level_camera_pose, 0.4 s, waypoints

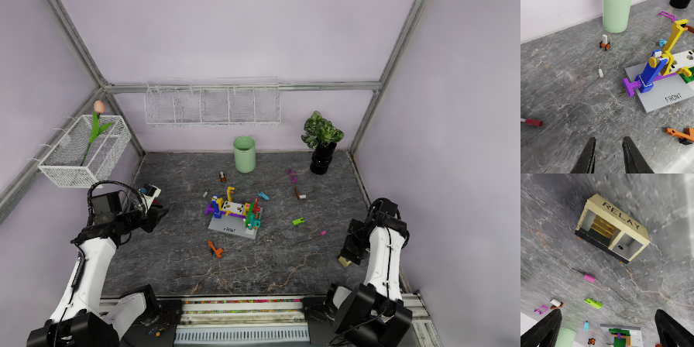R 307 759 305, -14 96 24, -46 15 -87, 90. L -346 692 398, 41 61 68, 85 1 -52, 23. Camera 878, 0 77 63, 100 0 0
R577690326486596524454515413090 L413673350541561568585501448023

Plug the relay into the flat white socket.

R589699320487596524420504441090 L413673350541561568585501448024
